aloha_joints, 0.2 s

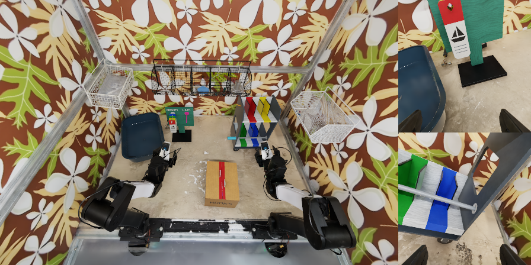R joints 4 71 15 44 12 -23, 358 -315 145, 97 -14 -22, -4 -90 43, 71. L joints -20 81 16 52 -15 7, 360 219 124, 97 -8 -23, -13 -97 -19, 77. Camera -130 44 880, 63 0 -77, 1 -100 1
[-0.342, 1.405, 0.276, 0.906, -0.260, 0.130, 0.83, 0.062, 1.241, 0.261, 0.773, 0.209, -0.405, 0.77]

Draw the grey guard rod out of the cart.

[-0.404, 1.413, 0.354, 0.812, -0.239, 0.246, 0.75, 0.061, 1.179, 0.332, 0.634, 0.181, -0.582, 0.68]
